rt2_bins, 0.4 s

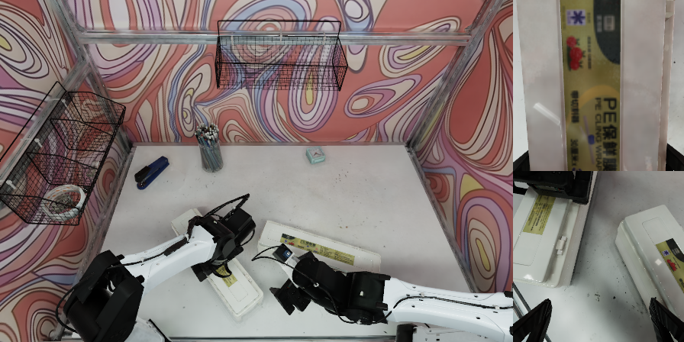R 162 -17 126, 49 50 -71, 74 -67 5, 94. L 235 179 67, 26 21 -94, 63 -78 0, 93. Camera -114 56 880, 64 0 -77, 0 -100 0

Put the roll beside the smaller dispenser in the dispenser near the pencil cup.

0 154 98 129 106 145 149 0 128 130 130 128 128 128 0
